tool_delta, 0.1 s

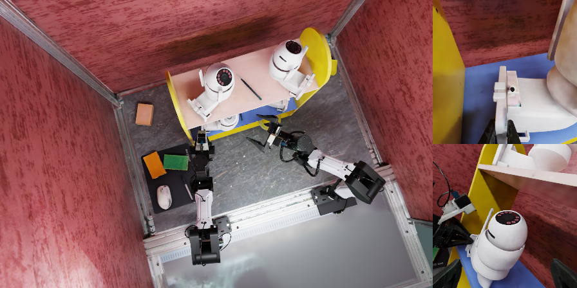R 143 1034 220, -92 -19 33, 38 -39 84, 90. L -63 1137 222, -1 27 96, 100 2 1, 10. Camera 1328, 0 99 15, 100 0 0

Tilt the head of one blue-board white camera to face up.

R500500500500500500501 L517523499483510502490
